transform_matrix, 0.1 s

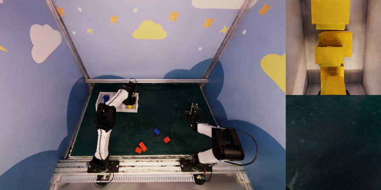R 369 -350 63, 76 -20 -62, -27 -96 -1, 97. L 456 152 77, 22 0 -98, -6 -100 -2, 22. Camera -113 48 908, 63 -1 -78, -1 -100 0
right matrix: 0.592 -0.270 0.760 0.369 -0.178 -0.963 -0.204 -0.350 0.787 -0.014 -0.617 0.063; gripper: 0.097
left matrix: 0.974 -0.058 0.218 0.456 -0.060 -0.998 0.003 0.152 0.218 -0.016 -0.976 0.077; gripper: 0.022

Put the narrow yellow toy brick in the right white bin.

right matrix: 0.590 -0.271 0.761 0.369 -0.179 -0.963 -0.204 -0.350 0.788 -0.016 -0.616 0.063
left matrix: 0.969 -0.058 0.241 0.464 -0.056 -0.998 -0.015 0.149 0.241 0.002 -0.970 0.072; gripper: 0.000
